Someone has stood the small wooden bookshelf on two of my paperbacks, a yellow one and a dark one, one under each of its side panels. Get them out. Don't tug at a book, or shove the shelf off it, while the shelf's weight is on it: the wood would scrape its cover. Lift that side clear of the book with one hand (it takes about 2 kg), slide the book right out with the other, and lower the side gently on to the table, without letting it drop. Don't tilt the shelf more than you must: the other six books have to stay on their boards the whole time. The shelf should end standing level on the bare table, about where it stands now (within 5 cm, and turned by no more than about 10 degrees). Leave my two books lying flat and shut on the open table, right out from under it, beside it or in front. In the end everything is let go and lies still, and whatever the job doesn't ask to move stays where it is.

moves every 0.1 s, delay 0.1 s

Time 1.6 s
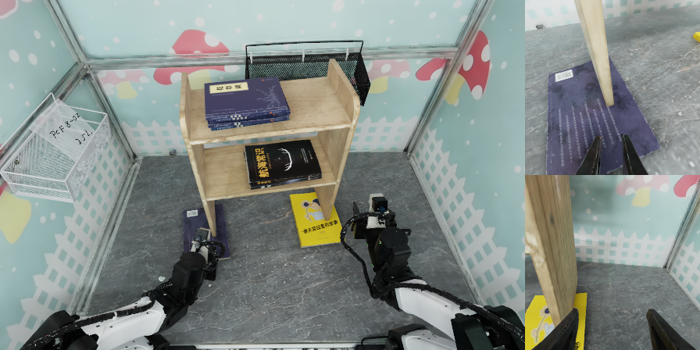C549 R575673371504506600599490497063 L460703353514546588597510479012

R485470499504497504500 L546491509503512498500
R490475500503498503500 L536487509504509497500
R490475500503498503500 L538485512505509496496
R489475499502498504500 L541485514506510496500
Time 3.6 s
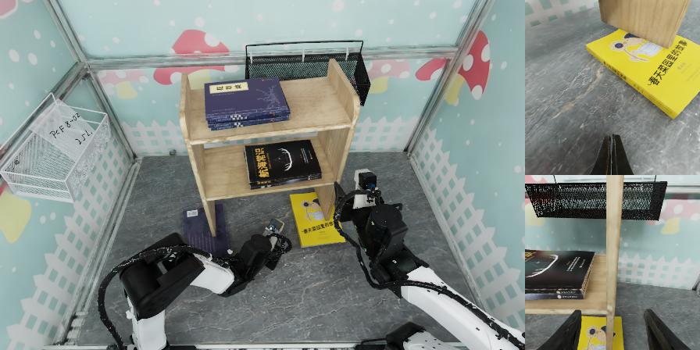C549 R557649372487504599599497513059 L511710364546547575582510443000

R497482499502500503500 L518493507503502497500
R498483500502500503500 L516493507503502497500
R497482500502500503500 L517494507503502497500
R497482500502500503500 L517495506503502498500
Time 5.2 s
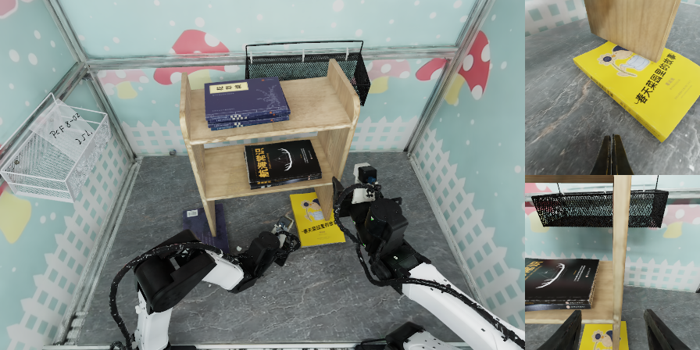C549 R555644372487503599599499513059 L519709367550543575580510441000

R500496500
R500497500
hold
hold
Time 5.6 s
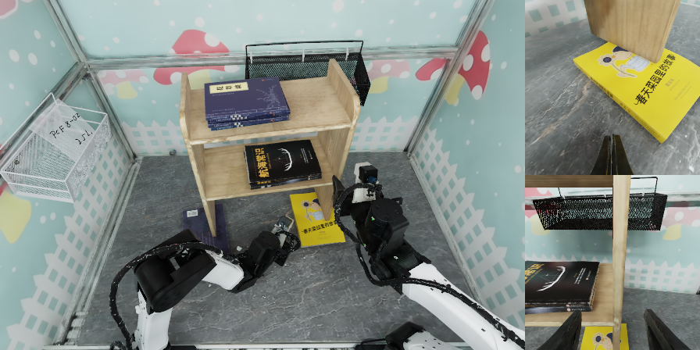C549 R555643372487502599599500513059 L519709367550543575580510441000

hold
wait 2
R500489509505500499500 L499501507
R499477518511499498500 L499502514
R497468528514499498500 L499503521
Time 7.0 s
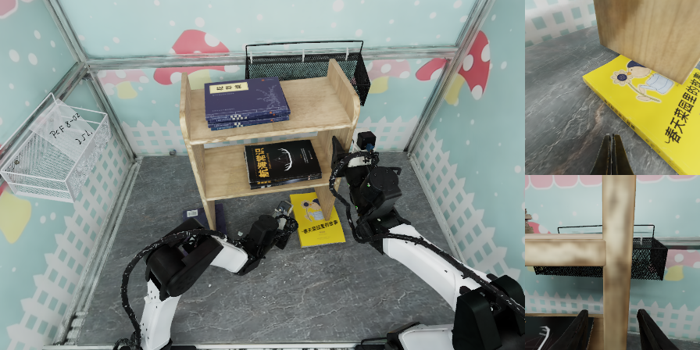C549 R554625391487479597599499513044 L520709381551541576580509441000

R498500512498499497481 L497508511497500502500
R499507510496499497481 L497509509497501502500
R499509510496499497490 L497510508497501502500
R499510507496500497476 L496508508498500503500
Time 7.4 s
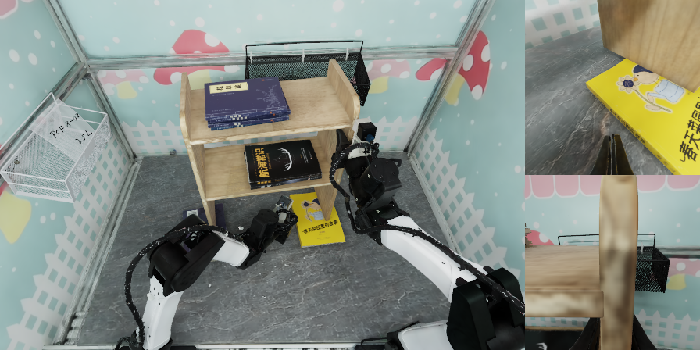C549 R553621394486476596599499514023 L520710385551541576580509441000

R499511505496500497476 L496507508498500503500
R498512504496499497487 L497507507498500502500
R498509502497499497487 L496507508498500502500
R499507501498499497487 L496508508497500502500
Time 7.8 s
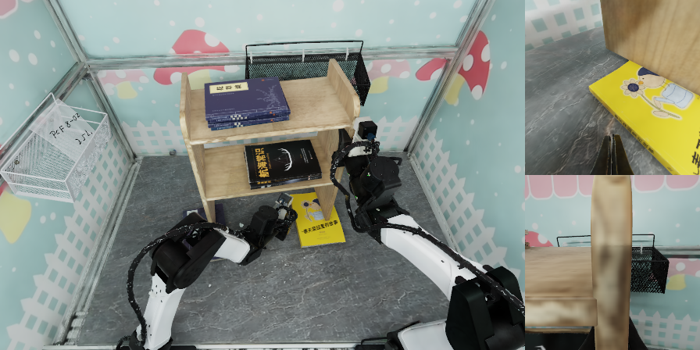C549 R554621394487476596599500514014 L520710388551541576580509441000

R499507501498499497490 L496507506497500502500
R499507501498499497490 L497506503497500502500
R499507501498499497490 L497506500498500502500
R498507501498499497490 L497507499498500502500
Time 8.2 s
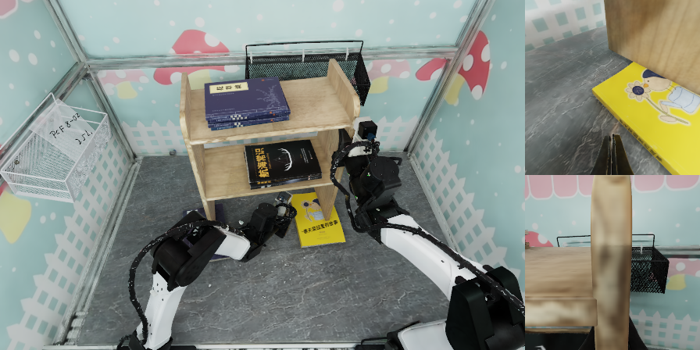C549 R554621394487476596599500514014 L520710390550542576581509441000

R498507501498499497490 L497507499
R499507501498499497490 L497506499
R499507501498499497490 L497505500
R499506501498499497490 L497504500
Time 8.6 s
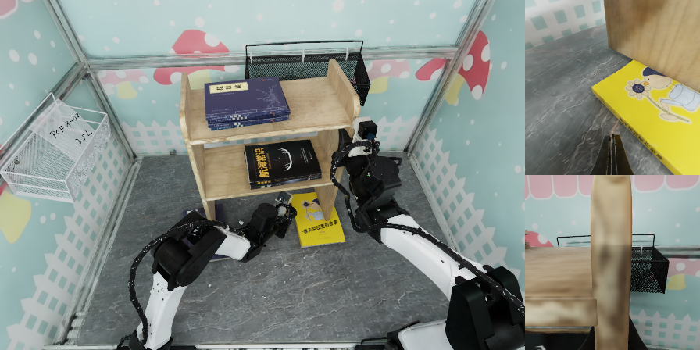C549 R554621394487476596599500514014 L520711390550543575580509441000

R498506501498499497490 L498503500
R498506501498499497490
R499506501498500497490
R499506500498500498490
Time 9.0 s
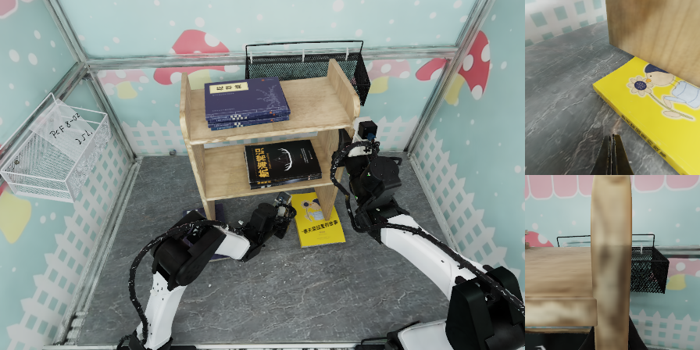C549 R554621394487476596599500514014 L519712390550544575580509441000

R498506500498500498490
R498506501498500498490
R499506501
R499506500
R499506500
R499506501
R499506501
R499505500
R499505500
R499505500
R499505500
R499505501
R500491496504500499490 L500503500
R500476491510501501490 L500505500
R500474490510501501490 L500505500
R502461486515501502490 L500503501
R503451482518501503490 L500501501
R504443479521501504490 L501499501
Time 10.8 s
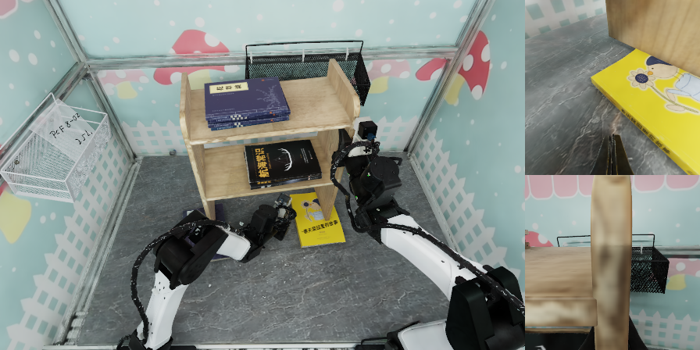C549 R554621394487476596599500514014 L519715390549546574580510441000

R504440478522501504490 L501499501
R504440478522501504490 L501499501
R504440478522501504490 L501501501
R504440478522501504490 L500503501
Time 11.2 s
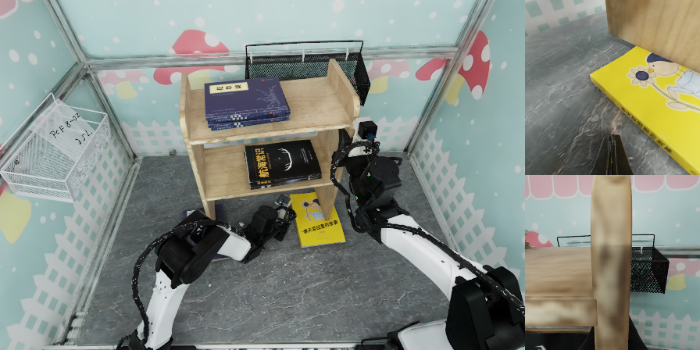C549 R554621394487476596599500514014 L519716390549546574580510441000

R504440478522501504490 L500504500
R505441479522501504490 L500503499
R506442479521501504490 L499503498
R506442479521501504490 L498504497
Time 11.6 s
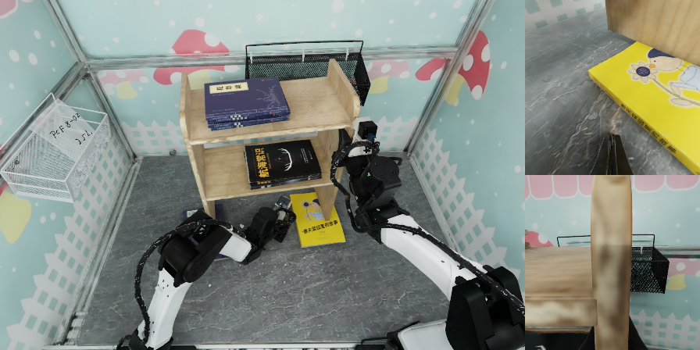C549 R554621394487476596599500514014 L519718390549545574580510441000

R506443480521501504490 L497506497
R504443480522501505490 L497508496
R502443480523501505490 L496510496
R501444480524500505490 L496512495
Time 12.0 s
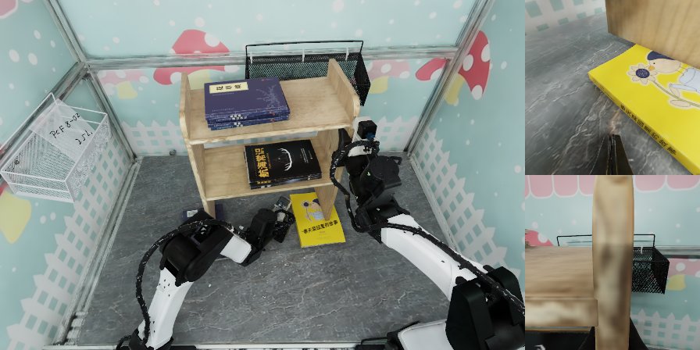C549 R554621395487476596599499514014 L519718390550543575580509441000

R499444480525500505490 L495513494
R499443480525500505490 L495513494
R498443480526499505490 L494513494497500502500
R498443481526500505490 L494513494497500502500
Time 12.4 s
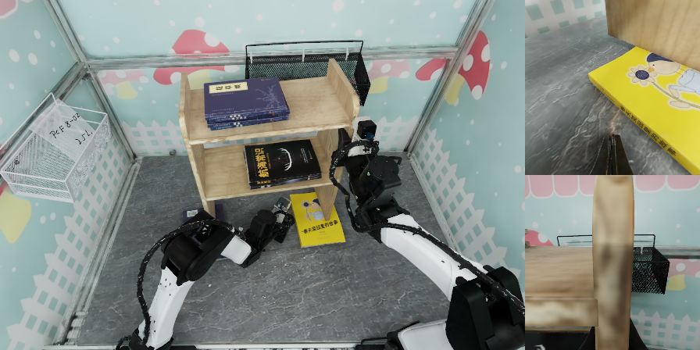C549 R553620394487476596599499514014 L520718390551541576580509441000

R499444481526500506490 L495513494497500502500
R499444481526500506490 L495513494497500502500
R499444481526499506490 L495513494497500502500
R499444481525499506490 L496513494497500502500
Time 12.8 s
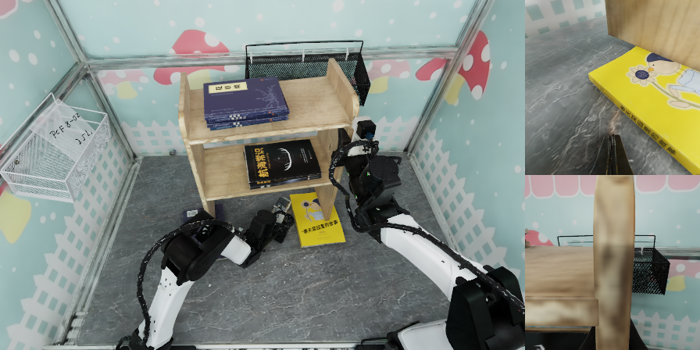C549 R553620394486476596599498513014 L519718390551540576580509441000

R500445481525499506490 L496513495497500503500
R501446481525499507490 L496512495496500503500
R504449481524499508490 L496512496496500503500
R506451481523499509490 L496512496496500503500
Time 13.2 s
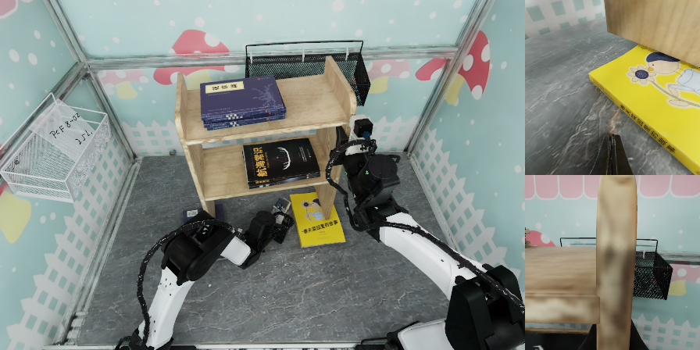C549 R551619394485474596599495514015 L519718390551540576581509441000

R506452481523499509490 L496512496496500503500
R506452481522499509490 L496512496496500503500
R506452481522499509490 L496512496496500503500
R507453481522499510490 L497512496496500503500
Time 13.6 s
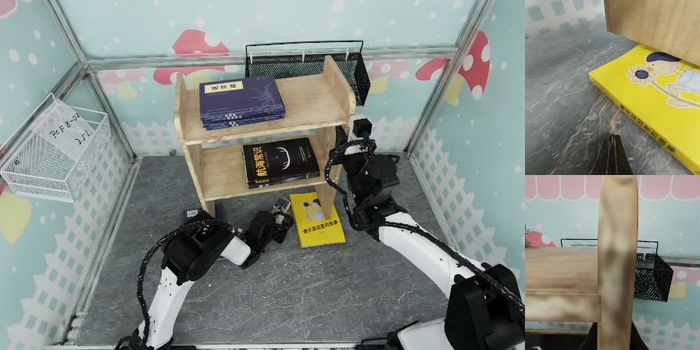C549 R551618395485473595599494514015 L519718390551540576581509441000

R507453481522499510490 L496512496497500503500
R507454481521499510490 L496512496497500503500
R508454481521499510490 L496512496496500503500
R508454481520499510490 L497511496496500503500
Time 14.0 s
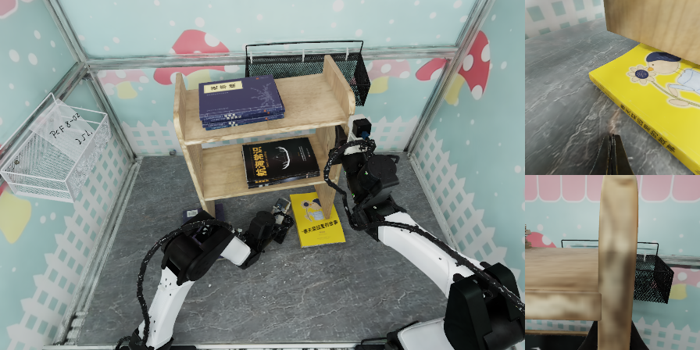C549 R551618395485472595599494514015 L519718390551540576581509441000

R508454481520499510490 L497511497496500503500
R508455481520499510490 L511496499499502500500
R508455481520499510490 L526480502502504497500
R508455481520499510490 L534481504502503497500
R508455481520499510490 L541481506501503497500
R508455481520499510490 L545482506502502496500
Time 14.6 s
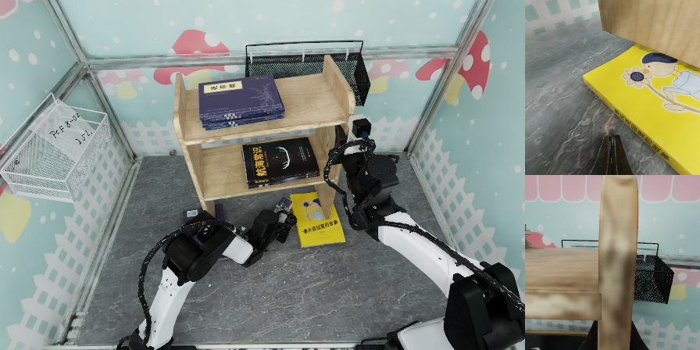C549 R551618395485472595599494514015 L523718390552541575579509440000

R508455481520499510490 L543482506502501496500
R508455481520499510490 L542484498502501496500
R508455481520499510490 L542486490502502496500
R508455481520499510490 L541487483501502496500
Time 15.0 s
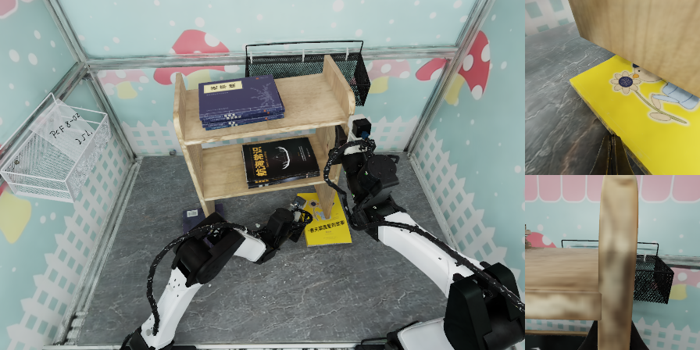C549 R551618395485472595599494514015 L533718390552543574579510439000

R508455481520499510490 L540488480501502496500
R508455481520499510490 L539488478501502495500
R508455481520499509490 L539488478501501495500
R508455481520499509490 L539487479501501495500
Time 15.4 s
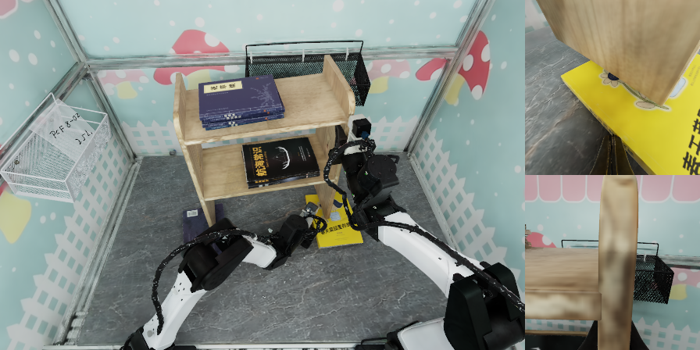C549 R551618395485472595599494514015 L542718384552543574578510439000

R507455481520499509490 L539487478501501495500
R508455481520499509490 L540486480501502494500
R507455481520499509490 L541485483501501494500
R507456481520499509490 L542483493502501494500
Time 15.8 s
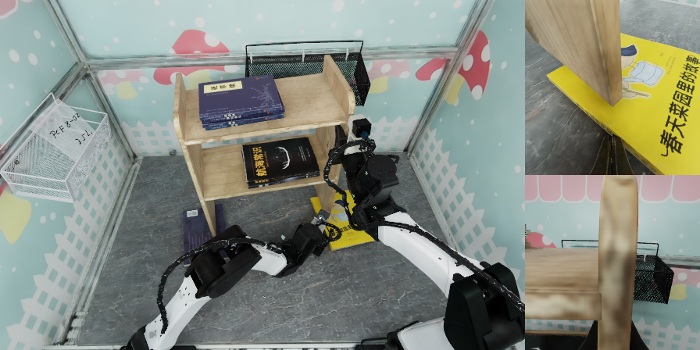C549 R551618395485472595599494514015 L550718377553543574578510439000

R507456481520500509490 L542482500502500493500
R507456481520500509490 L539482508502499494500
R507456481520500509490 L536482513502498494500
R507456481520500509490 L535482515502498495500
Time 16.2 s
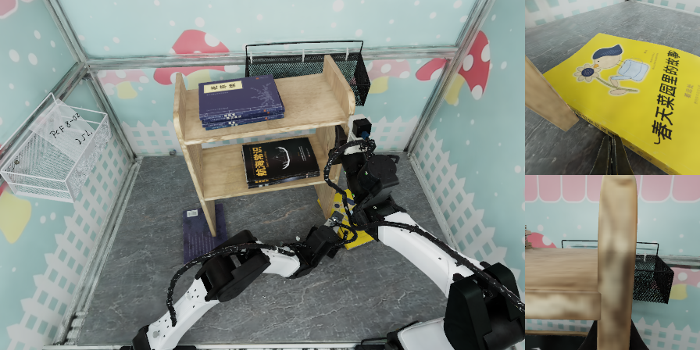C549 R551618395485472595599494514015 L561718377554542573578509438000

R507456481520500509490 L534483516502498495500
R507456481520500509490 L530483513502499495500
R507456481520500509490 L525484510502499495500
R507456481520500509490 L520484506502499495500
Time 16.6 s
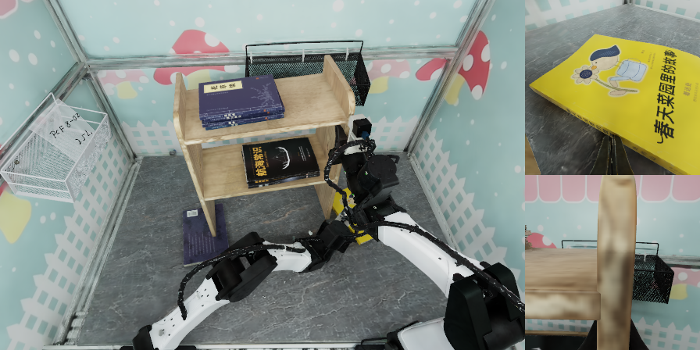C549 R551618395485472595599494514015 L569718381553542574579508439000

R507456481520500508490 L517484504502500495500
R507456481520500508490 L511480501502500495500
R507456481520500508490 L506477499502500495500
R507456481520500508490 L500470496502500495500
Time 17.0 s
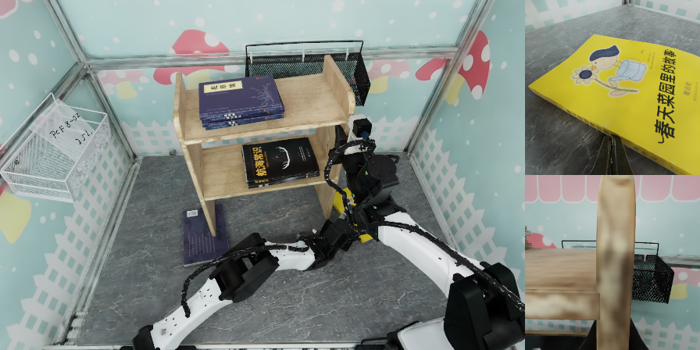C549 R551618395485472595599495514015 L571718382553542574579509439000

R507456481520500508490 L495462494502500495500
R507456481520500508490 L496463494502500495500
R507456481520500508490 L501463498503500494500
R507456481520500508490 L507463501504500493500
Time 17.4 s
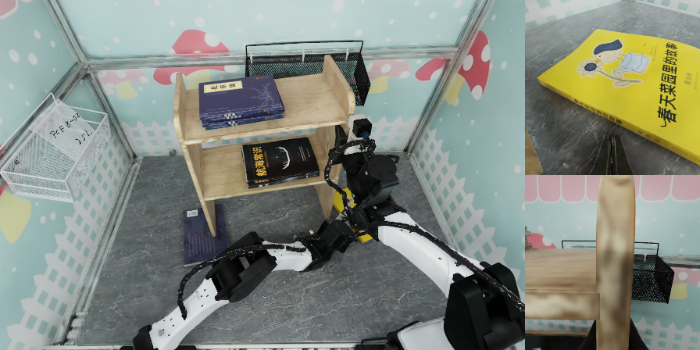C549 R551618395485472595599495514015 L568718380552544573579509439000

R507456481520500508490 L508463501504500493500
R508456481520500508490 L508463501504500493500
R507456481520500508490 L508463501504500493500
R507456481520500508490 L508463501504500493500
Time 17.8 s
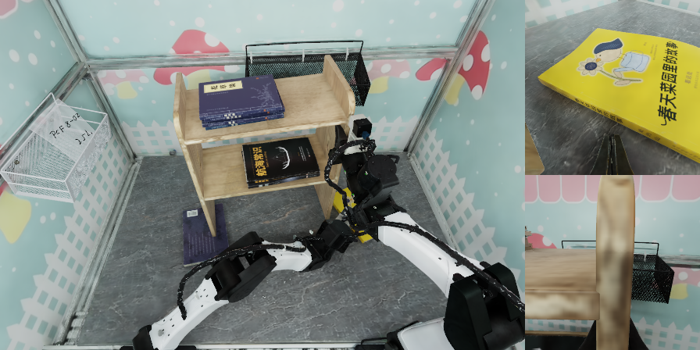C549 R551618395485472595599495514014 L568718380551545573579510439000

R508456481520500508490 L508464502504500492500
R507456481520500508490 L508466503504500492500
R507456481520500508490 L507472504504500492500
R507456481520500508490 L505482504503499494500
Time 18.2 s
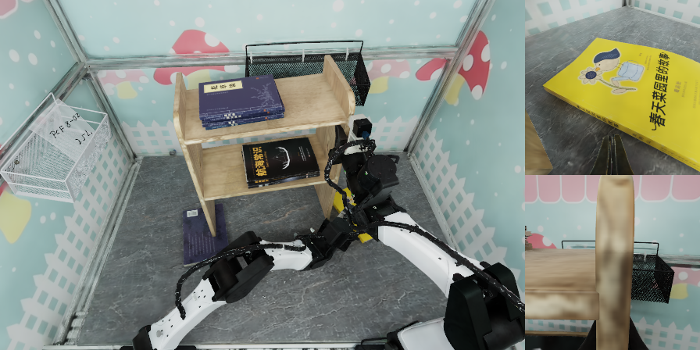C549 R551618395485472595599495514014 L569713379553543574579509439000

R507456481520500507490 L504490504502500496500
R507456481520500507490 L503495503502500497500
R507456481520500507490 L502496503
R507456481520500507490 L502497502
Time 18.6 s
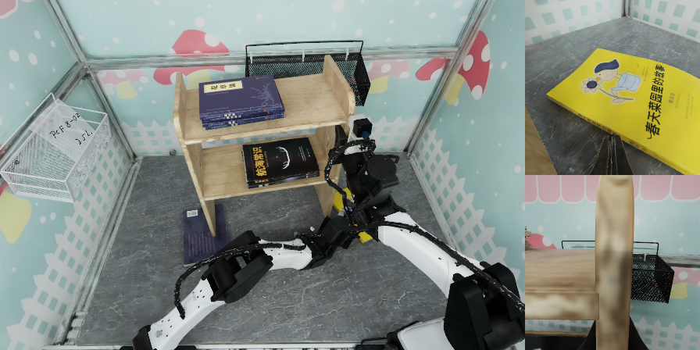C549 R551618395485472595599495514014 L569710380554540574579507439000

R507456481520500507490
R507456481520500507490 L500502501
R507456481520500507490 L500503501
R507456481520500507490 L500503501
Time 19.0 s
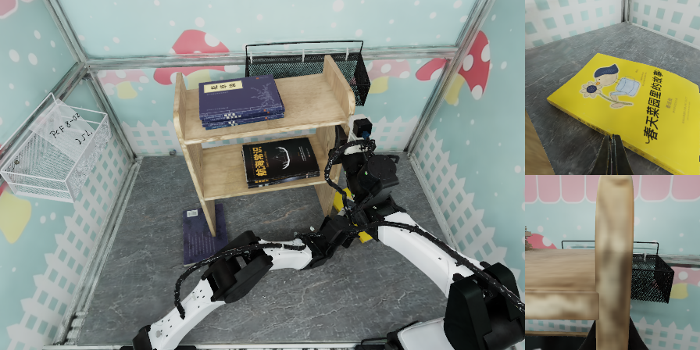C549 R551618395485472595599495514014 L570708380555538575579506439000

R507456481520500507490 L500503501
R507457482520500507490 L499503501
R507457482520500507490 L500503501
R507457482520500507490 L499504500
R507457482520500507490 L500504500
R507457482520500507490 L499504500
R507457482520500507490 L499505500
R509461482520499509490 L492500492
R512466483520498511490 L484496484500500500500
R514470483519498512490 L472491477501499500514
R517474483519497513490 L467479474502498498508
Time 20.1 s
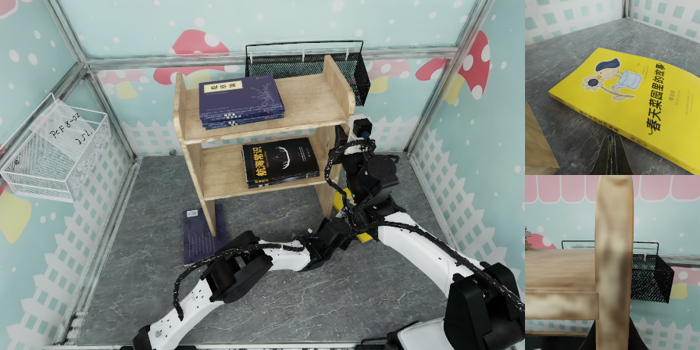C549 R551618395485472595599496514014 L567712378554540574579507439001

R518477484519497513490 L469464475505497495500
R520479484519497513490 L467458480507494493508
R521480484519498513490 L463461484508492493512
R521481484519498513490 L458468487507490494507
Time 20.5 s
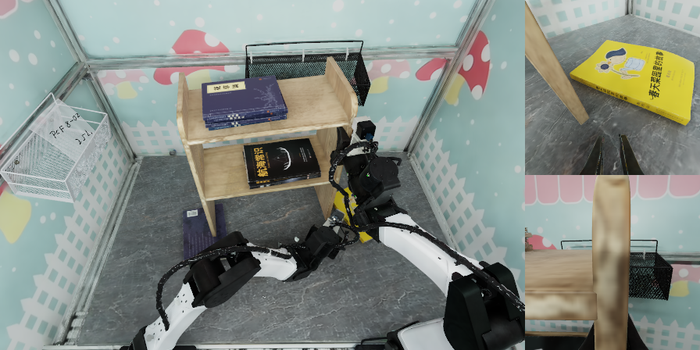C549 R553620395485472595599498515014 L556707370553539575580508440014

R521481484519498513490 L455472488507489495514
R520481484519498513490 L455473488507489495514
R519479484519498512490 L455471487507489495507
R517477484519499511490 L469476491506492496500
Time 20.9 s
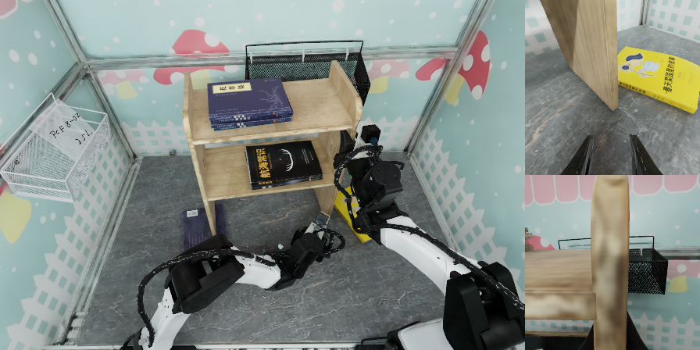C549 R555622395485471595599501516014 L543701367548534581584509447031

R515477485518499511490 L468477491505492496514
R515478486517499511490 L464479489505491496514
R515480486517499510490 L454482485505490498507
R515479486517499510490 L466484489505492498500
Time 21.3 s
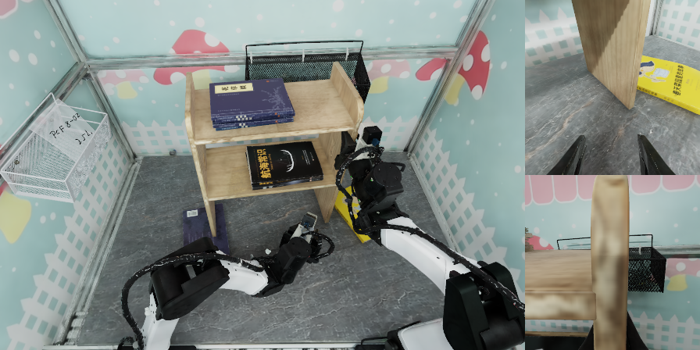C549 R556623395486471595599502515014 L533696364543529586588509453045

R514484489515499510490 L466481491505492497510
R513487491513499509490 L463481490505492497510
R512491493511500508490 L455480487504491499506
R512499497507500507490 L456473491504491499500
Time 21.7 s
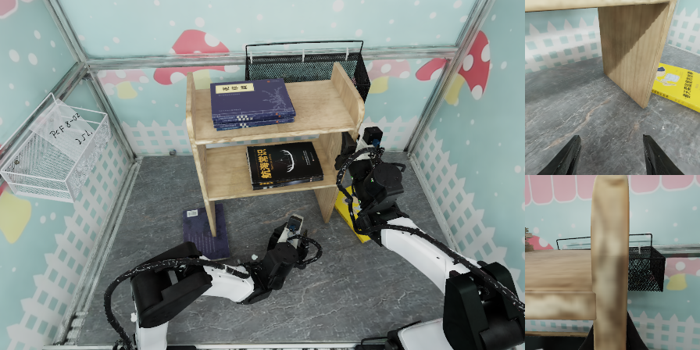C549 R556623395486471595599502515014 L524691361538524589591508459054

R511507500504501506490 L458469495504491499500
R510514503500501505490 L457471498503492500500
R510514503501501505490 L466488498501494504500
R510523506497501504490 L464493498500493506500
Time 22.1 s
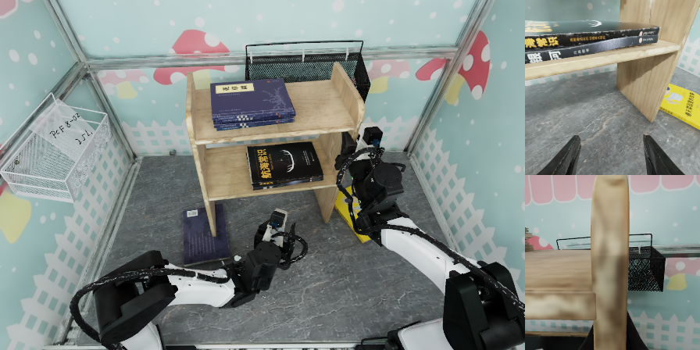C549 R556623395486471595599502515014 L514677360535515593593503465055

R510531509493502503490 L464495497499493507500
R509540512489503502490 L457491496499493507500
R509540511489502502490 L465493497499494506500
R509539511490502502490 L466494497499494506500
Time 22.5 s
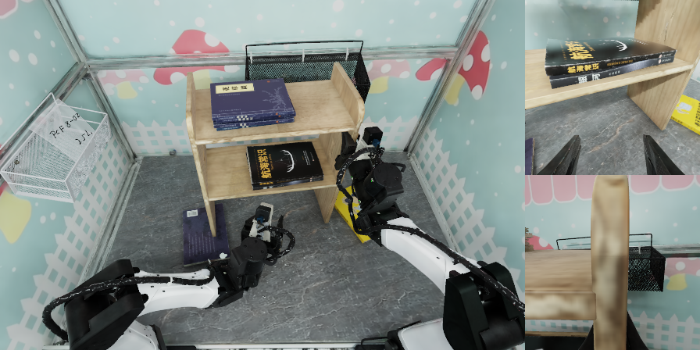C549 R556623395486471595599502515014 L505669360530512595595502469055

R509539511490502502490 L465498496498494508500
R509539511490502502490 L459495496499493508500
R509539511490502502490 L467499496499494507500
R509539511490503502490 L468498496499494507500
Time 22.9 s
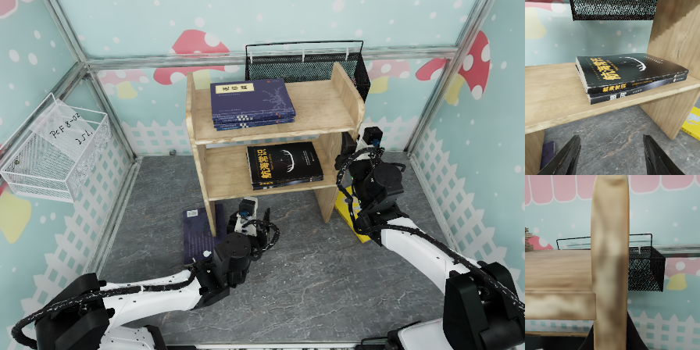C549 R556623395486471595599502515014 L496660360526509596597501474055

R509539511490502502490 L467500496498493508500
R509539511490502502490 L459496496499492508500
R509539511490502502490 L456490495500491506500
R509539511490503502490 L457491495500491507500
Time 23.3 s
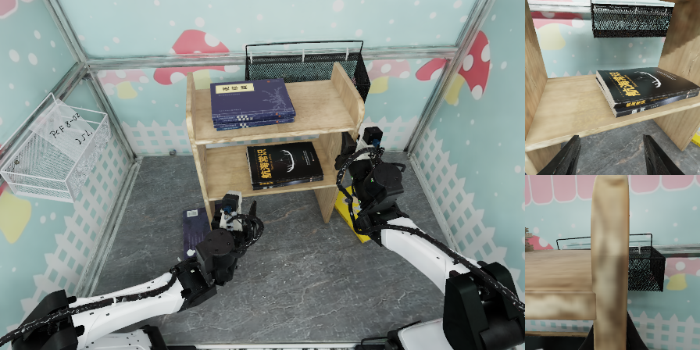C549 R556623395486472595599502515014 L487652360520504598598500480055

R509539511490502502490 L461496495498492508500
R509539511490502502490 L472505497497494508500
R509539511490502502490 L477507498496494508500
R509539511490502502490 L481508498496495508500
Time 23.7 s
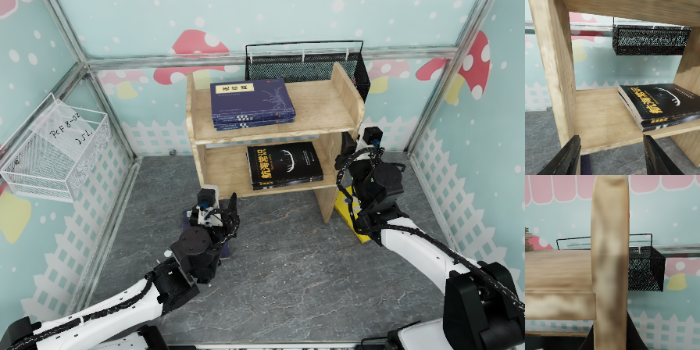C549 R556623395486472595599502515014 L476644359513500599599499487055

R509539511490502502490 L481506498497495507500
R509539511490503502490 L481502498498495506500
R509539511490503502490 L484502498498496505500
R509539511490502502490 L487504499498496505500
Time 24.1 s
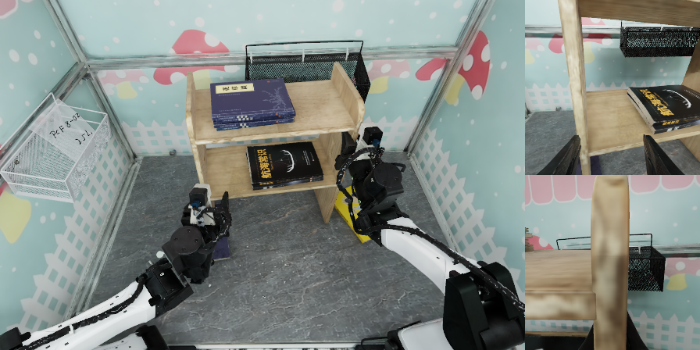C549 R556623395486472595599502515014 L471643358509500600600501491055

R509539511490502502490 L489504499498497505500
R509539511490502502490 L489503499498497504500
R509539511490503502490 L489503499498497504500
R509539511490502502490 L490502499498497504500
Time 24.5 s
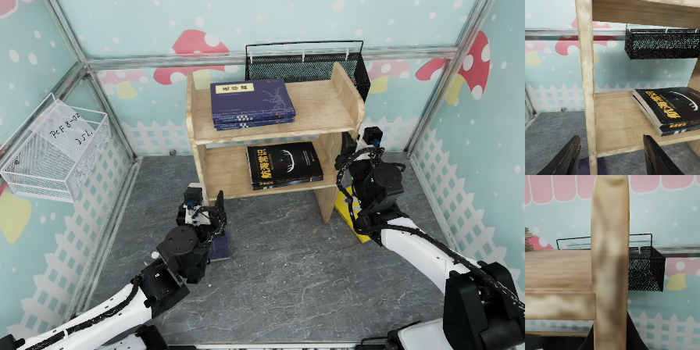C549 R556623395486472595599502515014 L468641358507499600600501493055

R509539511490502502490 L493503500498497504500
R509539511490502502490 L495505500497498504500
R509539511490502502490 L496505500497498504500
R509539511490502502490 L496505500497498504500
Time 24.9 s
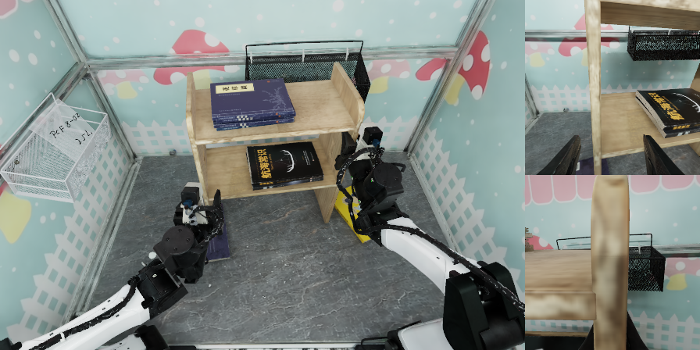C549 R556623395486472595599502515014 L467641358506499600600502494055

R509539511490503502490 L496505500498498503500
R509539511490502502490 L496505500498499503500
R509539511490502502490 L497505500498499503500
R509539511490502502490 L498504500
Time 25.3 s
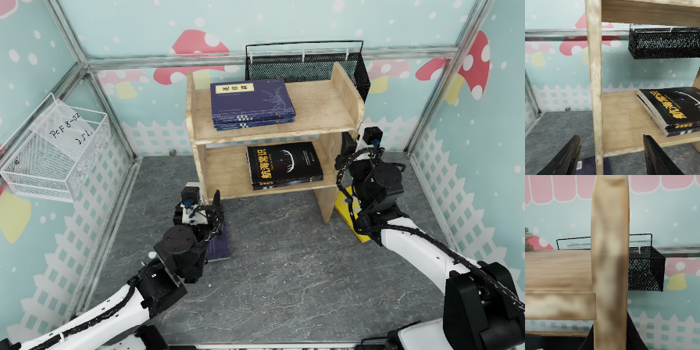C549 R556623395486472595599502515014 L466641358505500600600503495055

R509539511490502502490 L500503500
R509539511490502502490
R509539511490502502490
R509539511490502502490
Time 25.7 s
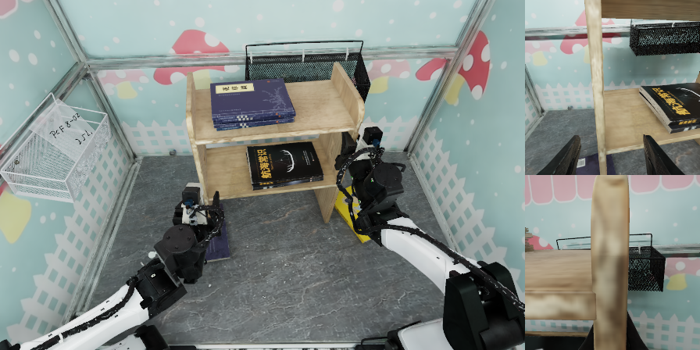C549 R556623395486472595599502515014 L466642358504502600600505495055

R509539511490502502490
R508543512488502501490
R507547512487502501490
R506550512486503500490
R506551512485503500490
R506554512484502500490
R505557512483502499490
R504559512483502498490
R503559512483502498490
